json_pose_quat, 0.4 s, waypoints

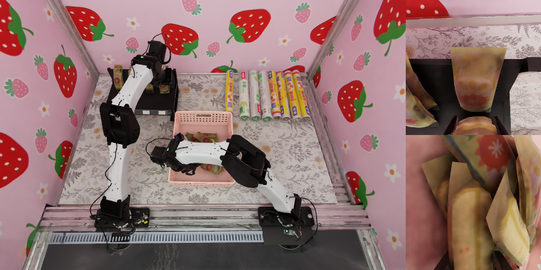R 231 25 32, 47 -34 -82, 26 -83 49, 39. L 573 182 148, 54 -1 -84, -4 -100 -2, 32. Camera -167 -3 889, 51 1 -86, -1 -100 -1
{"right": {"position": [0.231, 0.025, 0.032], "rotation": [0.222, 0.934, 0.190, 0.206], "gripper": 0.039}, "left": {"position": [0.573, 0.182, 0.148], "rotation": [0.002, -0.960, 0.022, -0.281], "gripper": 0.032}}

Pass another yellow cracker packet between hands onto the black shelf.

{"right": {"position": [0.230, 0.026, 0.031], "rotation": [0.220, 0.934, 0.193, 0.206], "gripper": 0.030}, "left": {"position": [0.574, 0.182, 0.148], "rotation": [0.005, -0.958, 0.026, -0.287], "gripper": 0.030}}
